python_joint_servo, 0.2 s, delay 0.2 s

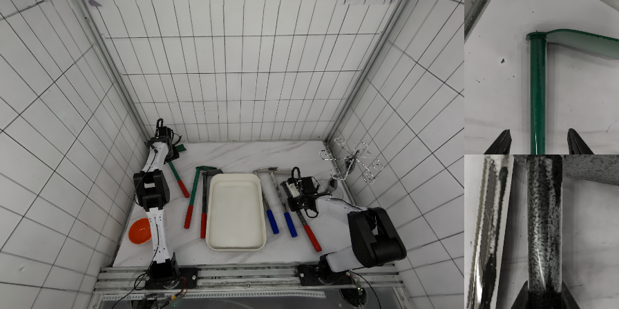R joints 10 87 38 -15 -3 -5, 310 -241 16, 42 11 -90, 28 -96 1, 21. L joints 7 138 127 -56 -10 -22, 551 403 82, 35 22 -91, 52 -85 0, 50. Camera -106 59 896, 64 -1 -77, -2 -100 -1
right.servo_j([0.181, 1.517, 0.657, -0.260, -0.046, -0.092])
right.gripper.move(0.021)
left.servo_j([0.119, 2.417, 2.217, -0.983, -0.176, -0.391])
left.gripper.move(0.050)

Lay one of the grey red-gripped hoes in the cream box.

right.servo_j([0.170, 1.489, 0.687, -0.266, -0.054, -0.109])
right.gripper.move(0.000)
left.servo_j([0.130, 2.452, 2.027, -0.736, -0.168, -0.365])
